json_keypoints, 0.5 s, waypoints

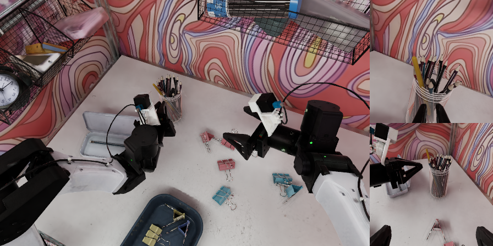R 476 -8 215, 22 92 -32, 97 -24 -2, 93. L 477 217 163, 96 25 -9, 27 -93 26, 9. Camera 135 -10 722, 48 21 -85, 40 -92 0
{"right": {"points": [449.8, -118.5, 253.8, 420.9, 5.5, 216.4, 531.1, -21.3, 214.1]}, "left": {"points": [361.7, 186.0, 174.2, 481.1, 203.0, 166.7, 473.2, 230.1, 159.2]}}

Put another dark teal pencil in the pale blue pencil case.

{"right": {"points": [449.8, -118.5, 253.9, 420.8, 5.6, 216.5, 531.1, -21.3, 214.1]}, "left": {"points": [396.6, 190.3, 174.5, 516.1, 209.3, 168.3, 505.9, 240.3, 159.2]}}
